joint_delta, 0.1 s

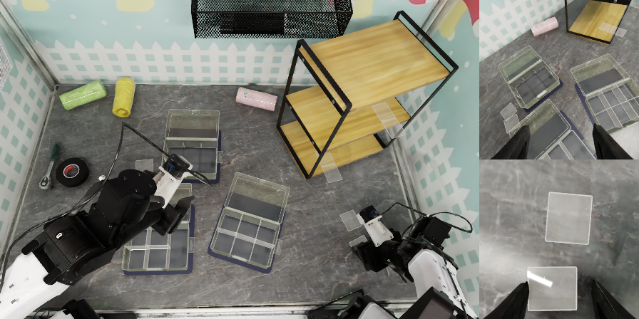R joints -41 72 26 -32 -23 -63, 192 -383 15, 40 17 -90, 43 -90 2, 63. L joints -45 62 61 -39 -8 3, 250 97 251, 64 -42 -64, -62 -77 -13, 65. Camera -5 -3 863, 47 -5 -88, -2 -100 4

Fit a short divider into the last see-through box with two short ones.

R499505487507499498501 L500500500500500500501
